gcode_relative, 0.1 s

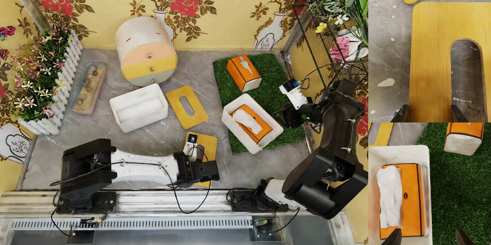R 283 -382 181, 51 35 -78, 55 -83 -1, 61. L 142 -49 48, 52 -6 -85, -20 -98 -5, 44. Camera -103 -20 846, 46 -2 -89, -1 -100 2

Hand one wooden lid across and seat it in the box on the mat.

T1 G91 G1 X-9.1 Y8.7 Z-0.2 A0.1 B-0.1 C2.3 S61.9
T2 G91 G1 X2.4 Y0.9 Z3.9 A0.3 B0.1 C-3.5 S29.9
